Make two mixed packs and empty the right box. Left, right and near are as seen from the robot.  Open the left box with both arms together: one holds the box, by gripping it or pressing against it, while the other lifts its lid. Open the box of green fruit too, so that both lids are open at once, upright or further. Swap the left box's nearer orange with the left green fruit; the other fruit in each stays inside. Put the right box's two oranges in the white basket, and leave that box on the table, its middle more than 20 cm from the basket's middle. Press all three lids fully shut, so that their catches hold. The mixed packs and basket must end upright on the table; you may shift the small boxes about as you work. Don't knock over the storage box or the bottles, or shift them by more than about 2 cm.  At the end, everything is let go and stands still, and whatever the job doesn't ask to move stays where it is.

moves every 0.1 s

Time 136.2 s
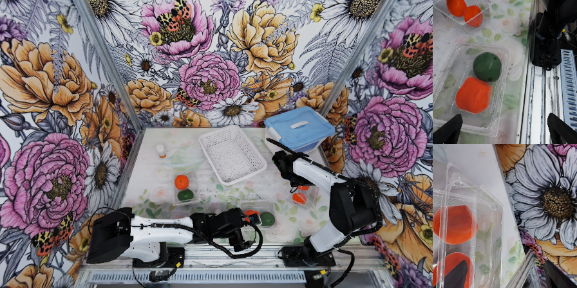C551 R611688350579561512561427469081 L533694300576563517520502402093

R514473500505498501500 L502491501500499497500
R520476494 L502494500
R524478492500499500500 L501497500
R527481490
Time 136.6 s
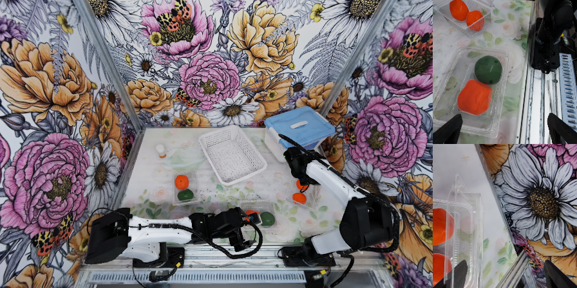C551 R618680346578561513561428467081 L533692300577562517521502402093

R527487491
R525491492500497499500
R516493500501496499500
R512496505502496500500
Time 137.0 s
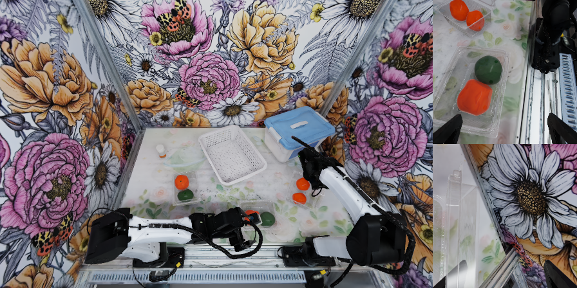C551 R626676340579561510561427469081 L533692300577562517521502402093

R511498506503496500500
R513500504503498500500
R510499505504498501500
R508499508504497501500
